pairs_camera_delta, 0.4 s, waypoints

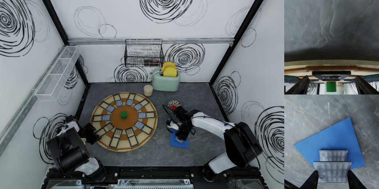R 256 270 857, 0 64 77, 56 -64 53, 51. L -302 264 875, 37 31 88, -66 -58 48, 74. Camera 885, 0 -64 -77

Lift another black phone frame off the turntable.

R: position x=+0 y=-1 z=+0 rotation rx=-0.1 ry=+0.7 rz=+0.5 grip=-5 | L: position x=+0 y=+4 z=+3 rotation rx=-0.5 ry=+0.8 rz=+0.9 grip=+1
